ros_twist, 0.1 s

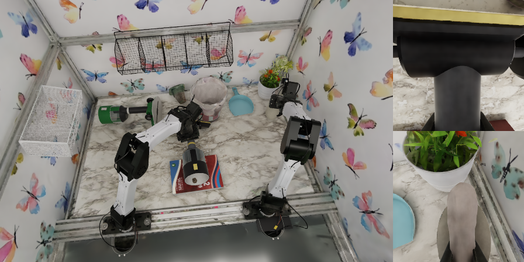R 501 -473 129, 70 -21 -68, -28 -96 0, 18. L 351 0 89, 21 -14 -97, 8 -98 16, 36. Camera -187 3 970, 54 -4 -84, -10 -100 -2

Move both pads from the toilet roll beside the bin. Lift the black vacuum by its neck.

right_twist: {linear: {x: -0.019, y: 0.039, z: 0.130}, angular: {x: 0.01, y: -0.04, z: 0.15}}
right_gripper: {position: 0.000}
left_twist: {linear: {x: -0.076, y: 0.013, z: 0.128}, angular: {x: 0.02, y: 0.05, z: 0.00}}
left_gripper: {position: 0.000}
